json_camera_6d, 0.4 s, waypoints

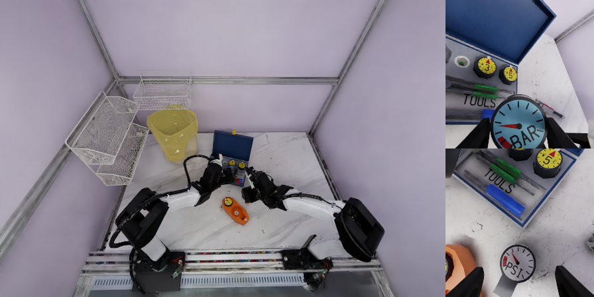R 133 202 901, -29 9 95, 91 -29 30, 72. L 38 112 894, 55 -24 80, 77 -22 -60, 51. Camera 901, 2 -64 -77
{"right": {"position": [0.133, 0.202, 0.901], "rotation": [-0.301, -0.953, -0.003, 0.909, -0.288, 0.300], "gripper": 0.072}, "left": {"position": [0.038, 0.112, 0.894], "rotation": [-0.321, -0.945, -0.059, 0.771, -0.225, -0.595], "gripper": 0.051}}

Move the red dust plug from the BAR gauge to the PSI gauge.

{"right": {"position": [0.120, 0.191, 0.881], "rotation": [-0.017, -0.986, -0.168, 0.906, -0.086, 0.414], "gripper": 0.071}, "left": {"position": [0.040, 0.111, 0.902], "rotation": [-0.358, -0.930, -0.078, 0.779, -0.252, -0.574], "gripper": 0.010}}
